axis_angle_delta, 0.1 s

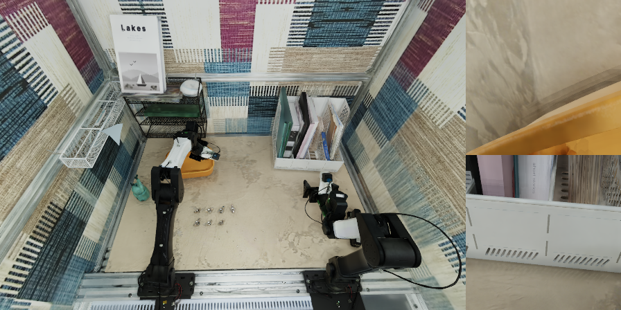R 368 -316 98, 97 -2 -26, -1 -100 4, 89. L 571 192 50, 32 -33 -89, -80 40 -44, 21. Camera -104 64 904, 62 -1 -79, -2 -100 0

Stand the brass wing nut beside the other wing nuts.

right position: 0.0 0.0 0.0; rotation: 0.54 -0.66 -0.52 0.1
left position: -0.4 0.1 -1.7; rotation: -0.29 0.92 -0.28 1.8; gripper: 2.0
